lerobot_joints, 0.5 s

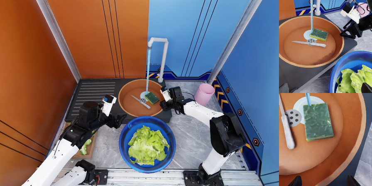R joints 21 100 66 -15 -1 -7, 428 -136 111, 60 26 -76, 46 -88 6, 59. L joints -23 48 46 -27 17 -1, 258 149 261, 67 -58 -46, -59 -80 15, 94. Camera -121 31 860, 65 1 -76, 1 -100 0
{"right_j1.pos": 21.5, "right_j2.pos": 100.1, "right_j3.pos": 65.6, "right_j4.pos": -15.1, "right_j5.pos": -1.3, "right_j6.pos": -7.3, "right_grip.pos": 63, "left_j1.pos": -22.8, "left_j2.pos": 48.1, "left_j3.pos": 46.1, "left_j4.pos": -26.6, "left_j5.pos": 16.6, "left_j6.pos": -0.9, "left_grip.pos": 100}

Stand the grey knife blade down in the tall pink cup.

{"right_j1.pos": 26.3, "right_j2.pos": 112.5, "right_j3.pos": 83.9, "right_j4.pos": -31.0, "right_j5.pos": -5.2, "right_j6.pos": -12.1, "right_grip.pos": 54, "left_j1.pos": -22.8, "left_j2.pos": 48.1, "left_j3.pos": 46.1, "left_j4.pos": -26.6, "left_j5.pos": 16.6, "left_j6.pos": -0.9, "left_grip.pos": 100}
